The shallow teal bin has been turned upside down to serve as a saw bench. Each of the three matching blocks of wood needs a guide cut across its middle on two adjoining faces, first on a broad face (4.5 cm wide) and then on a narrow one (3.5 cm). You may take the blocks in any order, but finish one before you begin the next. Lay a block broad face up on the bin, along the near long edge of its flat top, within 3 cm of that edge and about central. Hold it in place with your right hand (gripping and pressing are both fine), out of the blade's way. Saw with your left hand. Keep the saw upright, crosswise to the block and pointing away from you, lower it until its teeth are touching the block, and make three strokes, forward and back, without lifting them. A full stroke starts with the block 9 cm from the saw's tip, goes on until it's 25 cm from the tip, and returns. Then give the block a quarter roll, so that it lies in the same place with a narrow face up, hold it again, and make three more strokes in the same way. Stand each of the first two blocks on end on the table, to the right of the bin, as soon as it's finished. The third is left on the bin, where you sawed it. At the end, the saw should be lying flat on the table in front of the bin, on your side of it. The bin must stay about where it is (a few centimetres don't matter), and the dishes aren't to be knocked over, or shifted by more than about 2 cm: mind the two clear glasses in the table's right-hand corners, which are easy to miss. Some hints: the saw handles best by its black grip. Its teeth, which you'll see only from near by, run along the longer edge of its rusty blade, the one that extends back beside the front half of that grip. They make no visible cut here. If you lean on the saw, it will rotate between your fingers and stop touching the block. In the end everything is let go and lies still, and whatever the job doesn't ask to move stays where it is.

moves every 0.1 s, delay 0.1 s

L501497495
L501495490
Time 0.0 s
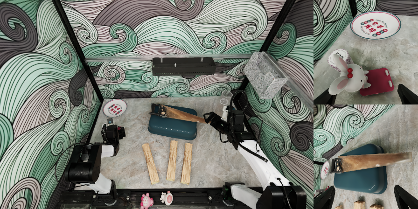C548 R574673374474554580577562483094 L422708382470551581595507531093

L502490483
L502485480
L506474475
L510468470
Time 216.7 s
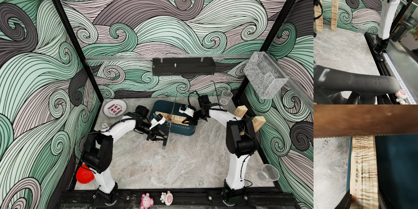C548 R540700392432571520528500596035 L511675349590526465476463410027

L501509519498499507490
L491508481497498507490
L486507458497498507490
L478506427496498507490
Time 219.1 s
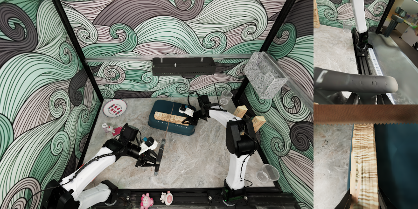C548 R540700392432571520527499596035 L500669311590529467476469408027

hold
hold
hold
hold
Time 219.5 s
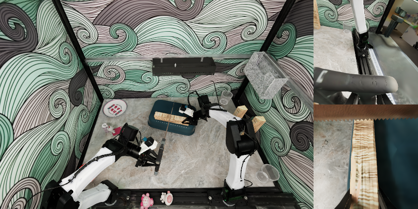C548 R540700392432571520527499596035 L500669311590529468476470408027

hold
hold
hold
R500500500501500500526 L500487500505500499490
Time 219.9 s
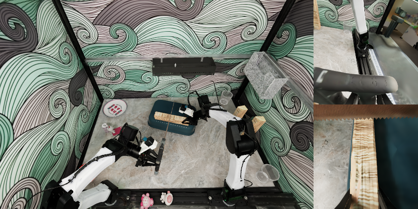C548 R540700392432571520527499596035 L500669311590529468477470408027

R500500500500500500526 L500472500511500498490
R500500500500500500524 L500465500513500497490
R507487495 L496464509515496497490
R513474493 L491471518513493497490
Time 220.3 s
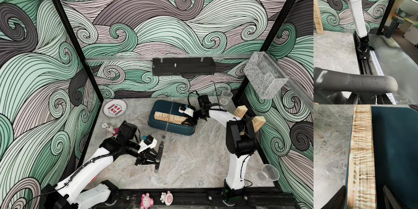C548 R540699393432570521527498596060 L500662311591528470476478405027

R514468492 L490482520509491500490
R517458503500504499500 L492492517505492502490
R518453510500509499500 L496498508503496502490
R514459507500508499500 L498500503
